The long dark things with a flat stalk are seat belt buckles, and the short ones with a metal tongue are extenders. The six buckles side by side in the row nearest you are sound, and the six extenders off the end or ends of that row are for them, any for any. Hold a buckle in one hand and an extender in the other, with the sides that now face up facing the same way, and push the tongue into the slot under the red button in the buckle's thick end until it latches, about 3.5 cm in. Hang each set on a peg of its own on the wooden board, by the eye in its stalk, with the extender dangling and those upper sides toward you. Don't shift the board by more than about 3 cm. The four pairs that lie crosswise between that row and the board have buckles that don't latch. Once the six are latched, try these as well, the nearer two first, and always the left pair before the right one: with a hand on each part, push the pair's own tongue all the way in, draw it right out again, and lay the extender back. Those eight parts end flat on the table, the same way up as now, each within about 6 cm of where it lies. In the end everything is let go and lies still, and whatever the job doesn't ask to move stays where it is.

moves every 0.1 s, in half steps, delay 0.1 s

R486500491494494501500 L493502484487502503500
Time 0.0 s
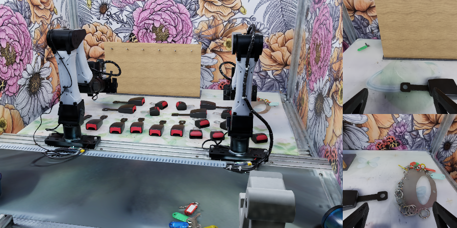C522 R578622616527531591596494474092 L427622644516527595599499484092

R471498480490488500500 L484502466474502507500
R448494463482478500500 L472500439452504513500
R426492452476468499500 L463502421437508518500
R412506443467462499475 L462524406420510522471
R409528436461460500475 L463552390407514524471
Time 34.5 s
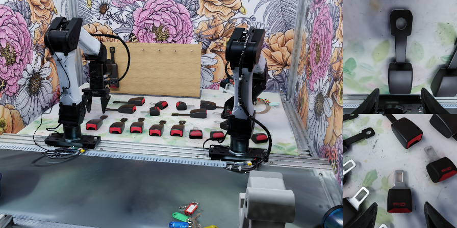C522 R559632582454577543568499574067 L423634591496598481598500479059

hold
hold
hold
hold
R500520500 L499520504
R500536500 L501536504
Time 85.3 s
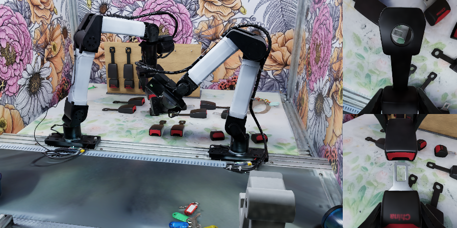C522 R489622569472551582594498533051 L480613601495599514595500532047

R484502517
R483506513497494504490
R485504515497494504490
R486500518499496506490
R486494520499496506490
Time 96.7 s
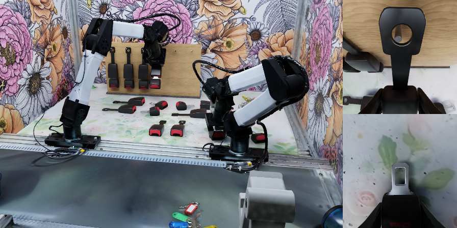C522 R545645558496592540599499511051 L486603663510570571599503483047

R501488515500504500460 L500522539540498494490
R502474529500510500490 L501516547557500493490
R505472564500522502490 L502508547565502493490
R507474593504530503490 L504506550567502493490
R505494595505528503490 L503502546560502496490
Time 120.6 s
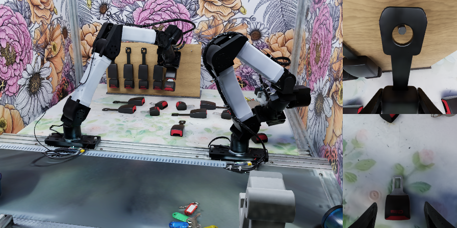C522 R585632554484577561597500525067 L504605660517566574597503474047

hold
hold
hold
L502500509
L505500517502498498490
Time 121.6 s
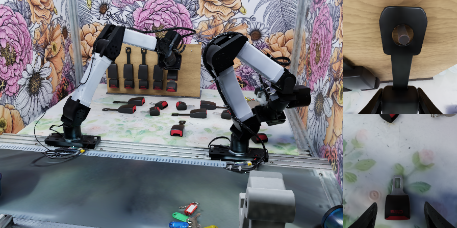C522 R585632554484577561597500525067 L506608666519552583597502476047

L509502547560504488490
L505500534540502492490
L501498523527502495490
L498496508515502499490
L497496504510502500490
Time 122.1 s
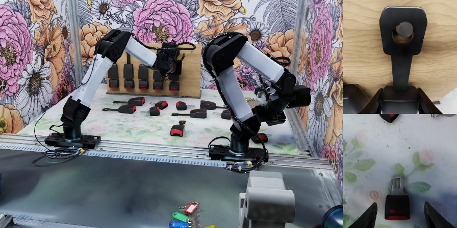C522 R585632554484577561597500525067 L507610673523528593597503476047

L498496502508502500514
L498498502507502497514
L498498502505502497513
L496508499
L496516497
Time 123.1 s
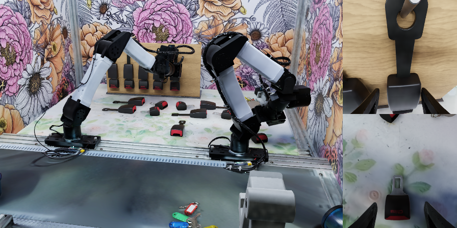C522 R585632554484577561597500525067 L505613670523529593597505475059

L495492334445498507500
L501512327434496511500
L492550329423494519500
L486572332415492525500
L483572325411492527500
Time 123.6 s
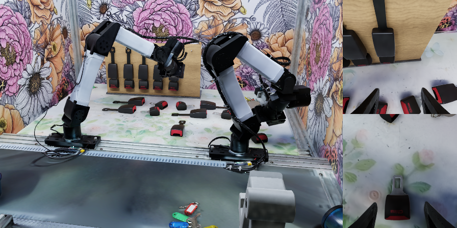C522 R585632554484577561597500525067 L508612642523557579596500472059

L482568321411492527500
L481574314408492528500
L475592311405492534500
L470596306404494538500
L468586306406494538500
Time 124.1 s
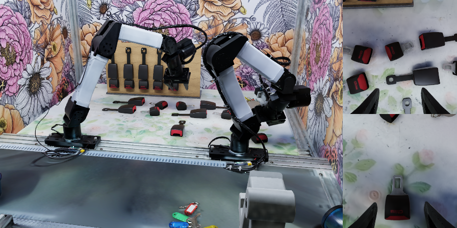C522 R585632554484577561597500525067 L512619613517589543596495473059

L469574304407494536500
L473566305407494534500
L470554328417494534500
L469544351428494532500
L468524396450494526500
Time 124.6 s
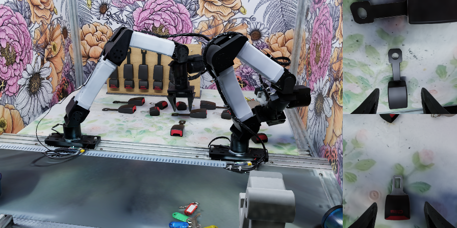C522 R585632554484577561597500525067 L514632585506600497596493475059

L465508430467494522500
L467500454479494520500
L466500465486494520500
L468500469488496520500
L468500469490496520500
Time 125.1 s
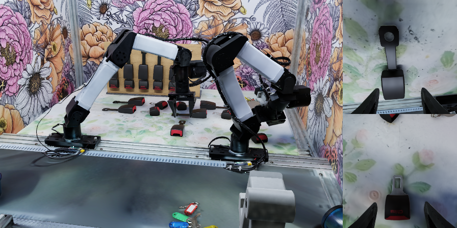C522 R585632554484577561597500525067 L513634578503599484597493477059

L469500473490498518500
L472502478492498517500
L476504487495498513500
L483502494496500509500
L490500498
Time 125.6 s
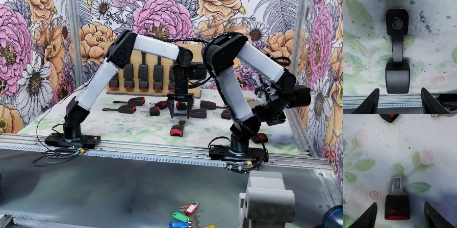C522 R585632554484577561597500525067 L510634575497598480598499478059

L496500499
hold
hold
hold
R498518489 L502522502
R496532479 L502538502
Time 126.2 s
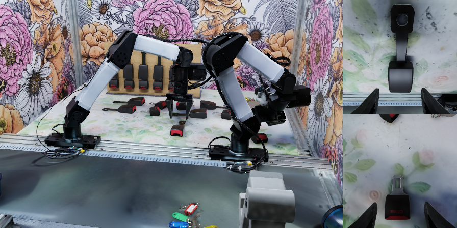C522 R585632554484577561597500526067 L510634574495598479598500478059

R495540476 L502550502
R489544483 L504552501
R491540492 L507544504
R495538497 L507534504
R496534497 L507528504
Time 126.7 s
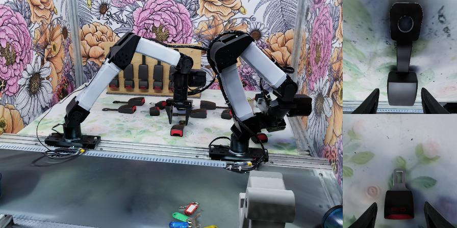C522 R585638551484577561597500526067 L509641574494598479598501478059

R496530497 L505526503
R495528497 L504526501
R495528497 L502528500
R495526497 L502528500
R493520496 L502522500
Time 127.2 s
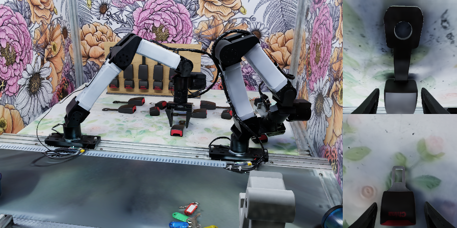C522 R585642551484577561596499526067 L510644574495598479598501478059

R493516496 L502516500
R491512496 L502512500
R491510496 L500510500
R489510496 L500510500
R487510495 L500510500
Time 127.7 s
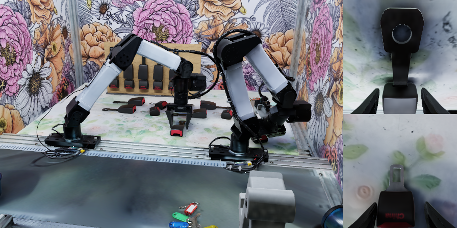C522 R586643551485577562596498526067 L510645575495598479598500478059

R489508496 L500508500
R494504499 L500506500
R498502500
hold
hold
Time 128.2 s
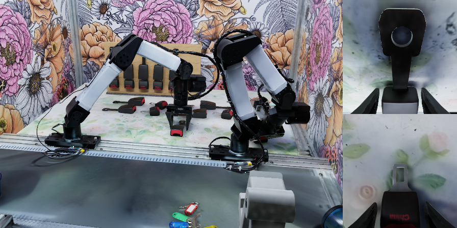C522 R585644551484577562597499526067 L510646575495598479598500478059

hold
R498500500500500500460 L500500500500500500460
R500500500500500500460 L500500500500500500460
R500500500500500500460 L500500500500500500460
R500500500500500500460 L498500500500500500460
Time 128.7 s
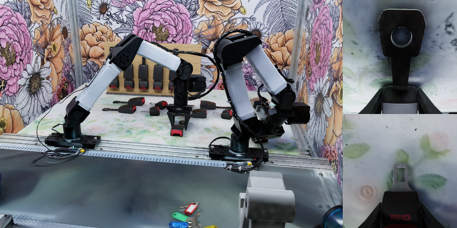C522 R584645551484577561597499526051 L510646575496598479598500478047

R500500500500500500460 L498500500500500500460
R502472509494496501490 L498474500504494501490
R503444517488492500490 L500448500508490502490
R499396535476488499490 L495402505514480501490
R492362547467490499490 L492356509520470500490
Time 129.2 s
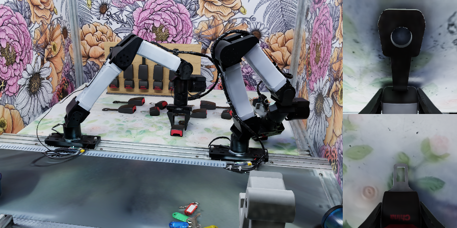C522 R585641553483580558595498531051 L510646574494598480598501479047

R438386555458494494490 L466338536527460497490
R390428549451500490490 L437334559532454494490
R354476533453508482490 L402364580533450499490
R365490530459522473490 L380400598534448503490
R381490523490536467490 L372428608534446505490
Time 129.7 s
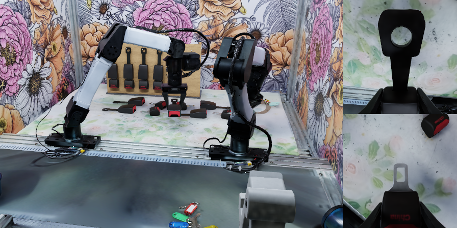C522 R563625565480593530583499556051 L503624581499600493600501500047

R385482521523544468490 L376434607536450503490
R381478521546548473490 L400436592533458501490
R375476523559548480490 L420436580531464496490
R367476532568550498490 L455448552526476495490
R355472538576548516490 L473462531519486496490
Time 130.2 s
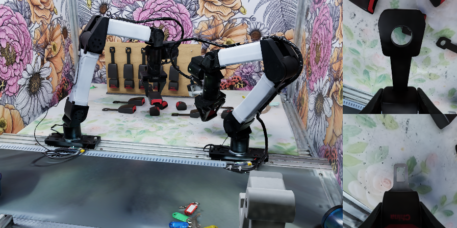C522 R533626560502594534578477558051 L482617597494600506596504527047

R343458547584542546490 L490468518515492495490
R330444551588534569490 L493470515513494495490
R329442559578526586490 L495468513511494494490
R332442563569518594490 L495468513511494494490
R358444563555512589490 L498470512511496494490
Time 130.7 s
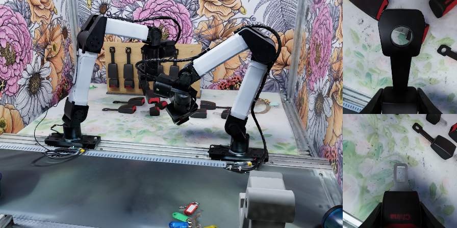C522 R509628560497578563585469542051 L480617599493599508596504529047

R380444557547508581490 L498476510509496496490
R412440543534506562490 L500486508
R436440532527506546490 L501496506
R458442524520506533490 L503498505
R471452521518506524490 L504498503
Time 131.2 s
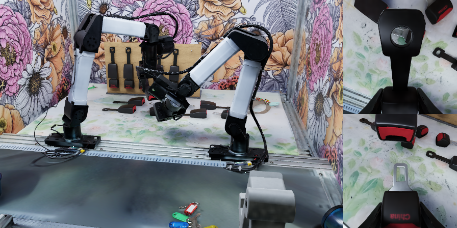C522 R493627566474559577593494536051 L480613600495599513595501531047

R480460516515506517490 L504498503
R482462517515506517490
R485468513511506515490
R486474509508504512490 L498504500
R491482504505502507490 L498504500
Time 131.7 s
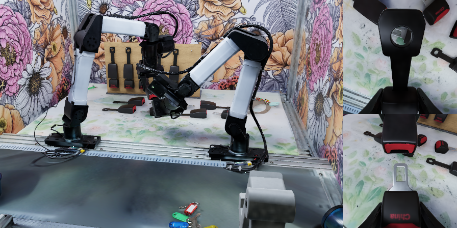C522 R491623568473553580594498534051 L480612600496599514595500532047

R491488502 L498504500
R494490501 L498504498
R494492499 L500504498
R494494499 L500504498
R494496499 L500504498
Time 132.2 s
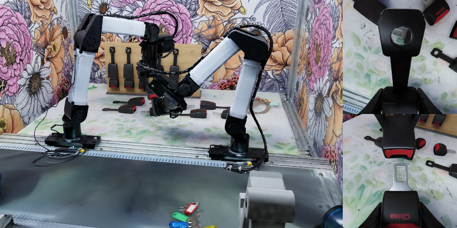C522 R490622569472551581595499533051 L480612600496599514595500532047

R496498497 L500504498
L500504498
L500504498
L500504498
hold
R497498505
R493492513
R490492518
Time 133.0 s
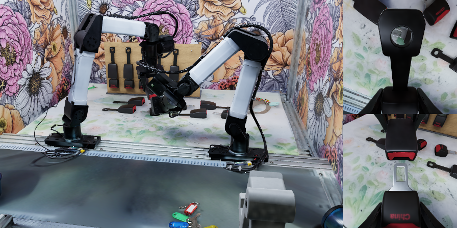C522 R489621569471550582594500533051 L480613600495599514595500532047

R492500521
R496514522
R494522519
R492516521
R491510523
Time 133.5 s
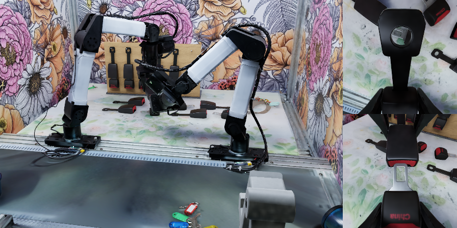C522 R488621572472551582594498533051 L480613601495599514595500532047

R490500527
R488494526
R482480529500498508490 L501504486492502498490
R477468534505502513490 L503508476488504500490
R478470528505502513490 L503508476488504500490
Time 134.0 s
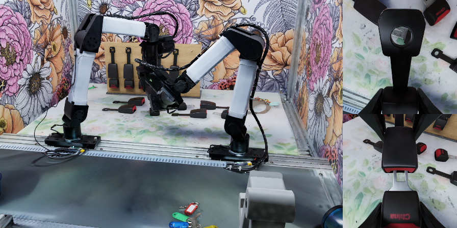C522 R488620575473552581594498533051 L480613600495599513595500532047

R479474522505502513490 L500508482490502500490
R487480516506502511490 L498506487494502501490
R487480516506502511490 L498506489494502501490
R487480516506502511490 L498506489
R487482516504502511490 L498506491
